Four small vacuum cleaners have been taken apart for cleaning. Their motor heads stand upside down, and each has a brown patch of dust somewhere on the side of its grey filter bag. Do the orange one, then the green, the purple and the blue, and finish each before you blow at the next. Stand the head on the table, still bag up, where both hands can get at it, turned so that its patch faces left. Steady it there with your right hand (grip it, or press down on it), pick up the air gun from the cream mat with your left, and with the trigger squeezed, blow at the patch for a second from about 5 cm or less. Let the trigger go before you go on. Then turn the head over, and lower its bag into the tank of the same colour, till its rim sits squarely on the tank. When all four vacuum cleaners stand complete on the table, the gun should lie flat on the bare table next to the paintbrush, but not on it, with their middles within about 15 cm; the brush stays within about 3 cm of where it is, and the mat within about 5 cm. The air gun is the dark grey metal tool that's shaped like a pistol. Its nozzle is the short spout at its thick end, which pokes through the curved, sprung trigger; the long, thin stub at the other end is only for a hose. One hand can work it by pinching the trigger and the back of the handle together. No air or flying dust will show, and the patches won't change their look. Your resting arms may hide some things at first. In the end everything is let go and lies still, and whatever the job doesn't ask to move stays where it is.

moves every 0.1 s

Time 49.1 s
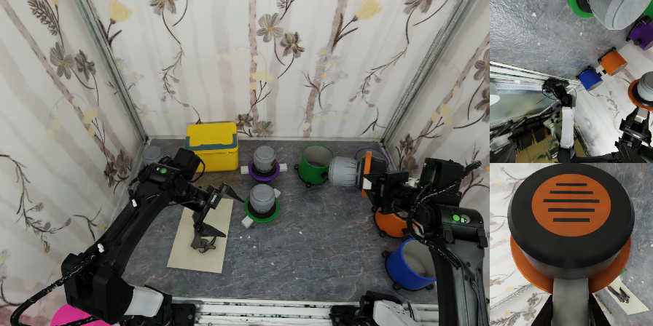C551 R579646355470559575504579439030 L489663335580558486548451573100

R558519503487508452490 L474540454463498518500
R560518502485507452490 L478538458465499516500
R561515501485507452490 L480536460466499516500
R562513500484507452490 L481535461467499515500
R562511500484507451490 L481535462467498515500
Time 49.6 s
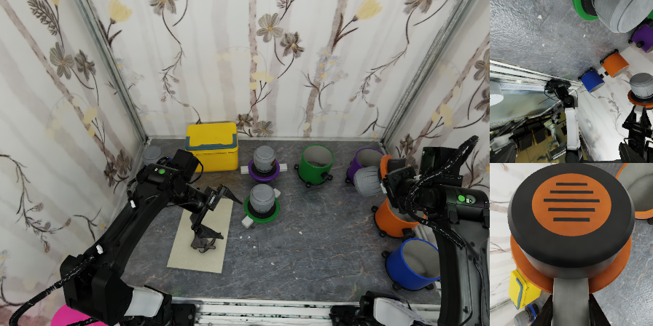C551 R593650354499576565536561429030 L488663334580559486548452573100

R562511500483507451490 L482534462468498514500
R563510501483508452490 L482533462468498514500
R562511501483509455490 L482534463468498514500
R561512500484510457490 L483535464468498514500
R557514499486511462490 L483535465468498514500
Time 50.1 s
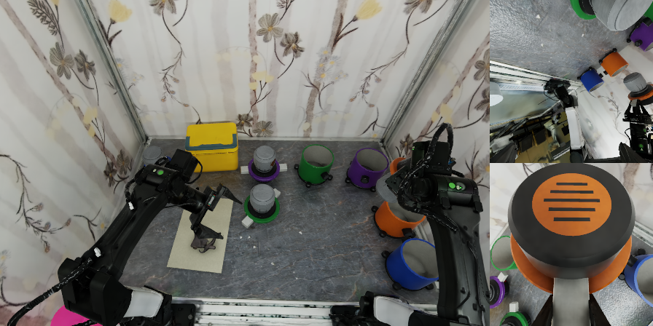C551 R607654355530580552562526426030 L488662334580559487548451572100

R553516499488512466490 L483536464467498514500
R546516498490513472490 L483536464467498514500
R541515497492514476490 L483536464467498514500
R537509496495515479490 L483536464467498514500
R535505496497516481490 L483534464467498514500
